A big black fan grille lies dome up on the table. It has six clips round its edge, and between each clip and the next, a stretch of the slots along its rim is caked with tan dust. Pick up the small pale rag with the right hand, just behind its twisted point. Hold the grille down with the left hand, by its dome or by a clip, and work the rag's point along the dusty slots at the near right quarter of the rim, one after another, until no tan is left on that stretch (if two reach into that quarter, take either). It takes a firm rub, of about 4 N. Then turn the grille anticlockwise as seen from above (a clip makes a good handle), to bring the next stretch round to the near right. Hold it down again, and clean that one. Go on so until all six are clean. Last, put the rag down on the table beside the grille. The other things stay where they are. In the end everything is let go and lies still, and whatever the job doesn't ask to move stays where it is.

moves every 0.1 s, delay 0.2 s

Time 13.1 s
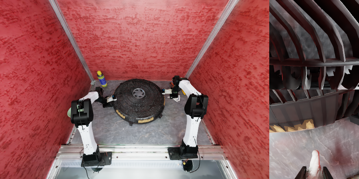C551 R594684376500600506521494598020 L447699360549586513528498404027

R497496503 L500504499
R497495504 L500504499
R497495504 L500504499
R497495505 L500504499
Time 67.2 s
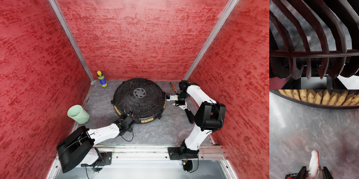C551 R598676350499600500524500597020 L491699313517589543594498467050

L489463489503498501500
L493450486505499499500
L496458492505498499500
L499470501505497499500
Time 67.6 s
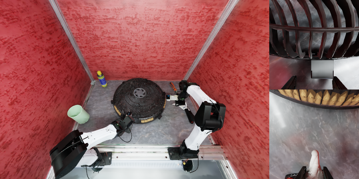C551 R598676350499600500524500597020 L487694308515590541594500467050

L499483508505496500500
L500487510505496500500
L503485512506497498500
L504484513507497498500
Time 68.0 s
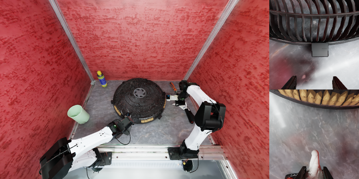C551 R598676350499600500524500597020 L486690305514591540594500466050

L505486512507498498500
L504489509505498498500
L503493506504499498500
L503494504503500498500
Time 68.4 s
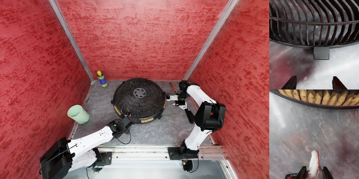C551 R598676350499600500524500597020 L486687307513589544595502469050

L503496502
L503497501
L502499500
hold
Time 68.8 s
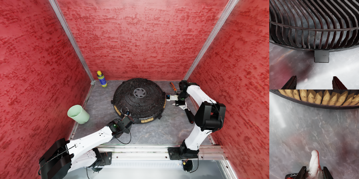C551 R598676350499600500524500597020 L487686308514588546595501469050

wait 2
R500501502 L492498501499503500500
R499502504500501500490 L485495502499506500500
R499503509499503500490 L472494505499512500500
R498506511499504500490 L462498506498517501500
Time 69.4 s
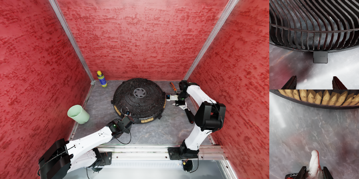C551 R598675350499600500524500597020 L486684309516587548595500468050

R498509513498505500490 L453505508496524503500
R498513511497505500490 L452508511495531504500
R497513512497505500490 L453509517494537503500
R496512512497505500490 L457508522495542502500
